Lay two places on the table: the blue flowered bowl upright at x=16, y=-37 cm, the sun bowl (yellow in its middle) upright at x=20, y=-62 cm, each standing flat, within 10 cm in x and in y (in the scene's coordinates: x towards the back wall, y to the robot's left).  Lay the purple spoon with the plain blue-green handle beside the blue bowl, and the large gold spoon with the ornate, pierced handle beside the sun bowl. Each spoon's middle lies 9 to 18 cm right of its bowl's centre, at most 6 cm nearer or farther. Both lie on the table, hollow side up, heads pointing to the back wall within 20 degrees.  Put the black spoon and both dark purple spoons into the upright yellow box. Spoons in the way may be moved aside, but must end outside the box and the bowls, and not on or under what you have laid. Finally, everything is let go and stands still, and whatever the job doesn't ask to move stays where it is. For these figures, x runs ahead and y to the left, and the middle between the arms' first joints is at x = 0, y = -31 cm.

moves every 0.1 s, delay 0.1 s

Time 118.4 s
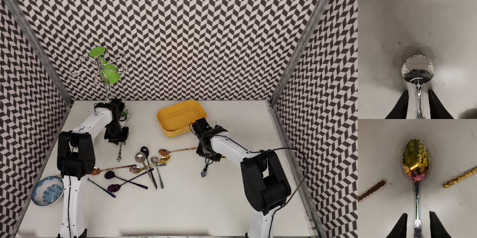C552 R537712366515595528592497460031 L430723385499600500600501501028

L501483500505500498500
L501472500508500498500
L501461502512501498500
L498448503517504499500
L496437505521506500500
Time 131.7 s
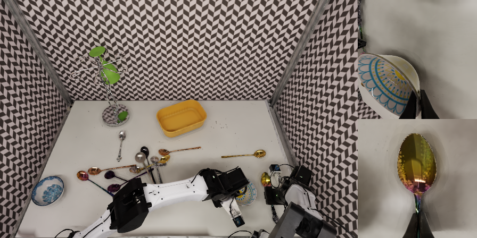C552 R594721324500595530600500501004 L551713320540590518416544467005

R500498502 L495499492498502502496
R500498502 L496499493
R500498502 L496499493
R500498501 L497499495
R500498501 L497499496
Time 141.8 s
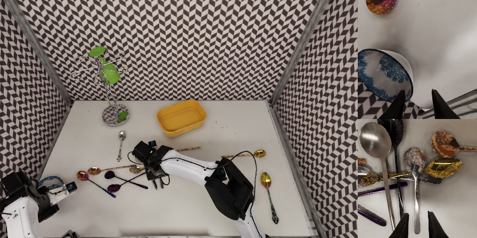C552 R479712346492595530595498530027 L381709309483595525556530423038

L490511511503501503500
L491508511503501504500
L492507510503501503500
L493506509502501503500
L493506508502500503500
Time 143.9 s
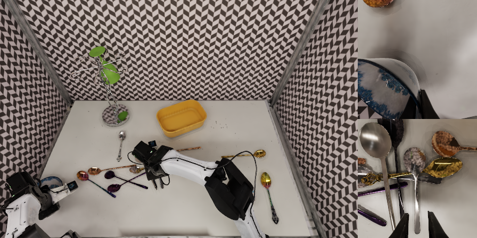C552 R479712346492595530595498530027 L378713312481595526555532423005

R496513506 L518469488495500497496
R496514508 L520465494500498502496
R496513510501498501500 L521462500504497506496
R496513511 L526458503506496508496
R497510510 L516464504507494507496
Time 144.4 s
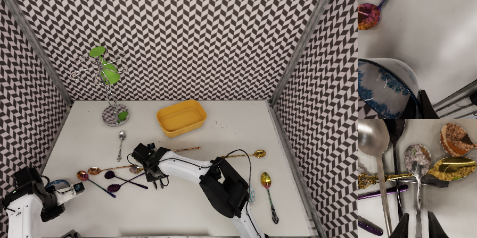C552 R478718346493596528594497533027 L391705307486597519552523418005

R498509509 L517470504507492507496
R499507510 L522476504507491507496
R500507510 L524477506508493507496
R501506508501500501495 L526478508511491505496
R502503507501500501495 L526479509512488503496
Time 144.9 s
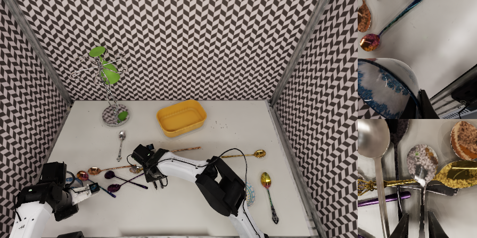C552 R477721347492595529594498534024 L406700306482597518547525415005

R502502506 L528481510513489502496
R503502506 L531481510513488500496
R503503506 L533483510512487499496
R503503504 L534484511512487498496
R502503502500500500477 L535485511511487498496
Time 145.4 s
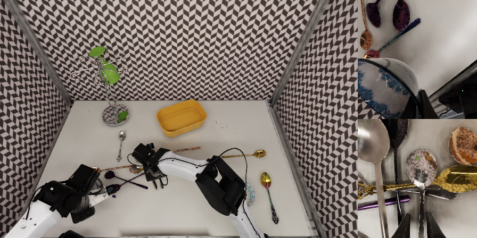C552 R477721349491595530594498533023 L420699305481596520545527415005

R501503499500500499477 L536485510512487498496
R502502499500500499492 L538485510512488497496
R503503498500500499496 L540485511512488497496
R502502498500500499496 L540486511511489496496
R502502498 L542486510511490496496
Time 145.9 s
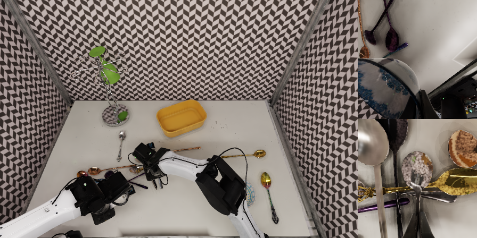C552 R477721349490595530594499533005 L436699304478595521547529417005

R503498499 L543486509511491495496
R503493499501500500496 L546487509511492495496
R502490499 L544487509510493495496
R503480499502500502496 L545488509509493495496
R505471499503499503496 L546488509509494495496
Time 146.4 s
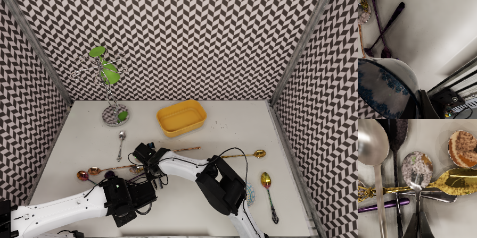C552 R477721349491595530594499534005 L454699303477595522550531419005

R505463499504499504496 L546488508509495495496
R516459503505499505496 L546488507508495495496
R526456508506499506496 L546488506507495495496
R533458510507498506496 L544488506507496495496
R534464513506497506496 L543489504506496496496
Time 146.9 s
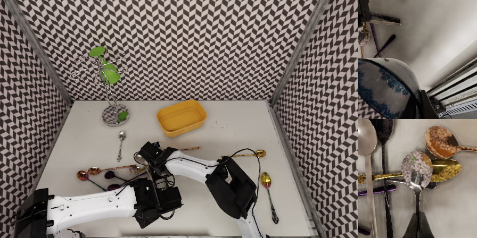C552 R487715349491595531594498534005 L471699303478594524552532421005

R532471511506496506496 L541490503505497497496
R531477510505495505496 L541490503505497497496
R528484509504494505496 L542493502505497497496
R524487510504494505496 L542494501504497498496
R519489509504494504496 L540496501504497498496
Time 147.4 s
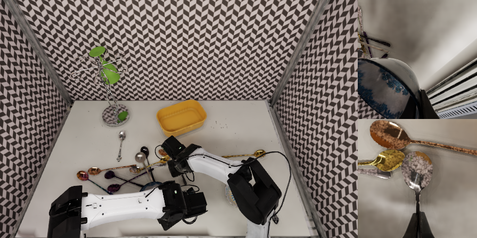C552 R504715351491595530593498536005 L489700302478594526552533422005

R512493509504494504496 L539500501504497498496
R506494509504493504496 L536503501503498498496
R500493509504494505496 L529501501503498498496
R496491509504495505496 L522502502503498498496
R494492508504495505496 L517502502503498498496
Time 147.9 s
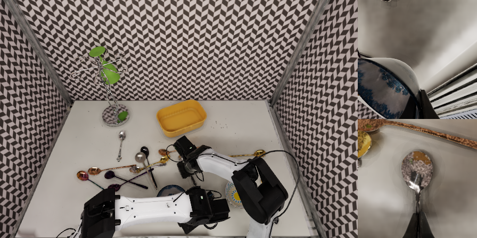C552 R511719351491596528591497541005 L502705301478594526553534422005

R493494507503496504496 L514502503503498498496
R494496506502497503496 L512503504503498497496
R494497506502497503496 L510502504503498497496
R494500506501498502496 L510501505503499496496
R495502505 L509502505503499496496
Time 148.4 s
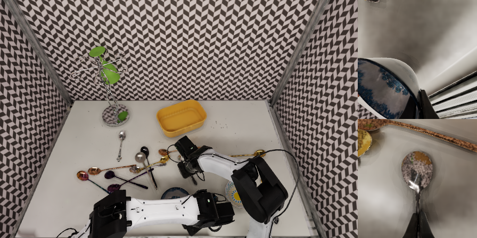C552 R511721352490596528589497545005 L505709300476594526553535422005

R495502505 L508502504503499496496
R496500504 L506503504503499497496
R497499502 L504505504503499498496
R497499501 L503506504503499499496
R497499502 L502505504503499499496
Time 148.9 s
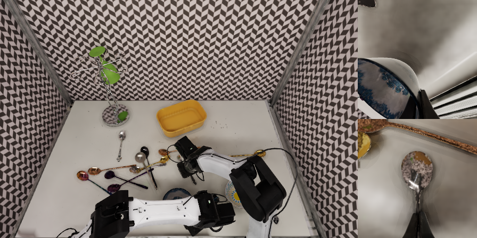C552 R510721353489595529589497545005 L506712300478594526553534422005

R497499502 L502502504503499498496
R497499502 L502499504503499498496
R497499502 L503497504503499498496
R497499502 L503496504503499498496
R497499501 L503496504503499498496
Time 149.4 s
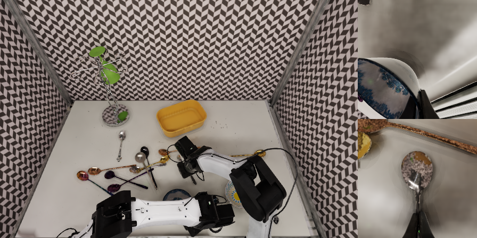C552 R510721353488595528589498545005 L506714300478594526553534423005

R497499501 L503496504503499498496
R498499501 L503496504503499498496
R498499501 L503496504503500498496
R498499501 L502496504
R498499501 L501496503
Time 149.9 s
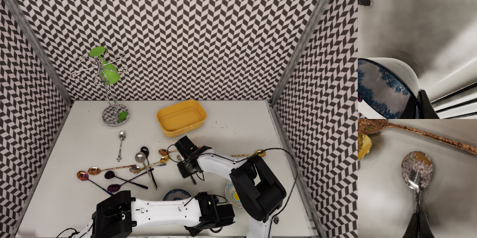C552 R510721353488595528589498545005 L507714301479594527554534423005

L500496502
L499496502
L499497501
L499497501
L499497500
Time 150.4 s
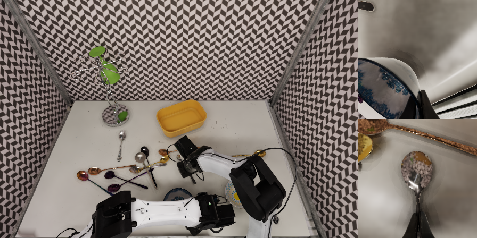C552 R510721353488595528589498545005 L507713301479594528554535424005

L499497500
L499497500
L499497500
L499497500
L499497500
L499498500
L499498500
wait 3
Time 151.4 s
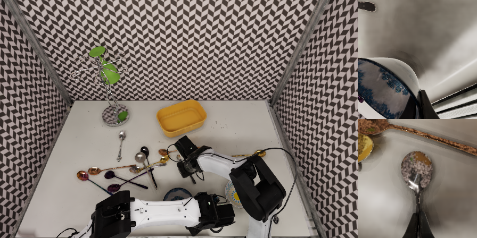C552 R510721353488595528589498545005 L507713301479594529554535424005

hold
L500500500499500500534
L500500500499500500534
L500501500499500500522
L502503499
L502504499
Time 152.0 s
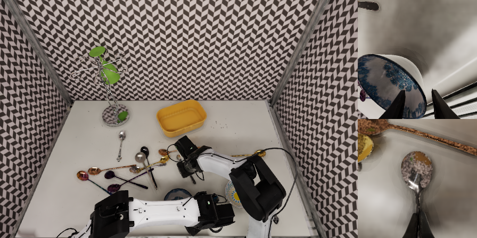C552 R510721353488595528589498545005 L506712301479593529554536424038

L502504499
L502504499
L502503498
L502503498
L502503498
L503500498
L503496497500500499500
L504491496500500498500
L504487495500500498500
L503477495501499496500
L501469494501498494500
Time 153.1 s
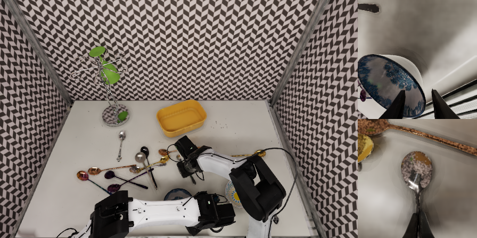C552 R510721353488595528589498545005 L507710301480594529554535423038

R500500500499500500524 L489466500502494491500
R500500500499500500524 L479463506503491489500
R500500500499500500517 L467470511503487489500
R501501498 L462480515502483490500
R502497497500500500500 L461491517502480491500
